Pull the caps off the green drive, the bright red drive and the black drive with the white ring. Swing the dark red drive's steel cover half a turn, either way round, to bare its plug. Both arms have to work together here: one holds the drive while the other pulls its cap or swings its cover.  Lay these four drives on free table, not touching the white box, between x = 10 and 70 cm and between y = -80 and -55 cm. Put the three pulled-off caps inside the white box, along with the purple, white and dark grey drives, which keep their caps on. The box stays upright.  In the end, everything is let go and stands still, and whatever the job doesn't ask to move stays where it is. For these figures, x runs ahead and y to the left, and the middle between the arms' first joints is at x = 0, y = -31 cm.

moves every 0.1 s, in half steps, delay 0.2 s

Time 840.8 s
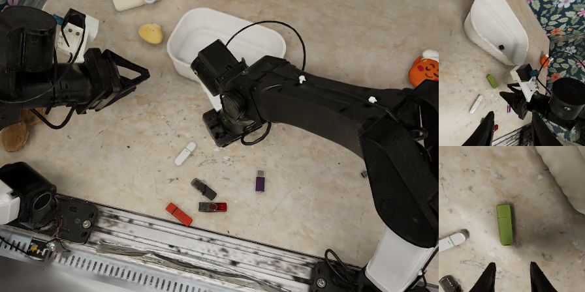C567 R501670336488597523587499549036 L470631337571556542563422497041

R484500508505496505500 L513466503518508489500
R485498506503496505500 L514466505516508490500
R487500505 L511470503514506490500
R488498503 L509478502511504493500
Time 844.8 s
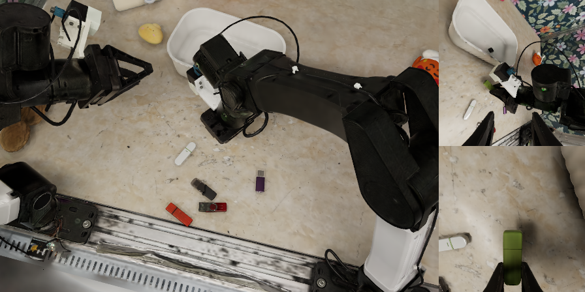C567 R500670339479596516573505568017 L472627337576550542559420487041

R533390539550372557490 L568514524501506498500
R525394541566374563490 L603520539501508498500
R515406544576390563490 L632522555505508495500
R511418543582404561490 L645514564508506492500
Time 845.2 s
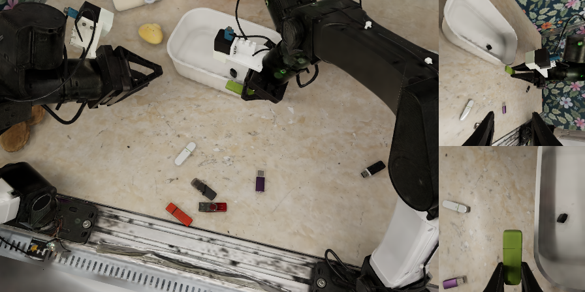C567 R511655348452587508529507595017 L478630338576552538560421487041

R500426531571428550490 L636500564513504486500
R493430529562446542490 L628484562516502481500
R485434520545466530490 L598484551516500481500
R484440519532480521490 L576492540513498486500
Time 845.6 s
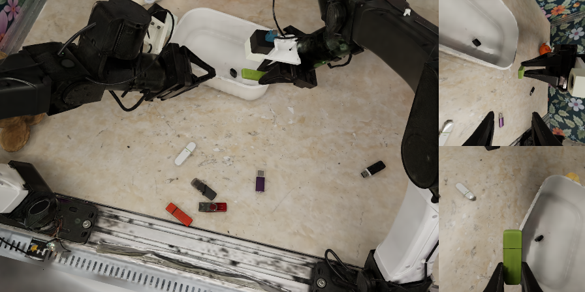C567 R518651352431572506493485599017 L496640344575558531564424488041

R488446516522490515490 L551496528510498489500
R492452517518494512490 L538496521508498492500
R492454517515496511490 L527496516506498492500
R493454514513498509490 L522498513505498495500
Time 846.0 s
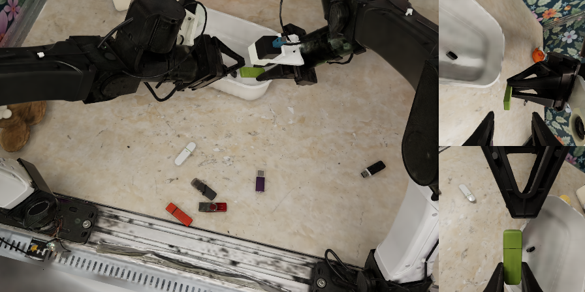C567 R517648352424565505482471594017 L510641350579553532560421484041

R495460514510500508490 L515500509
R498468509507500504490 L512500505
R501478504 L507500504
R501482502 L507500502
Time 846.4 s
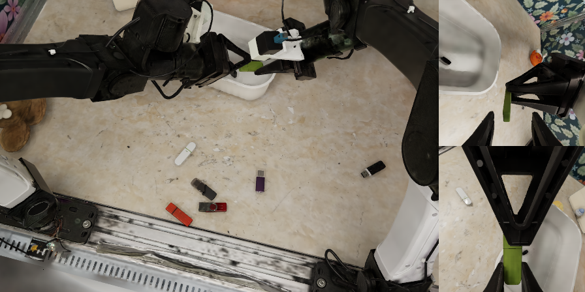C567 R516645353422562507481466592017 L512641352579551534558421483041

R501488498 L507502502
R501490498 L507502502
R501492498 L504502501
R501496498
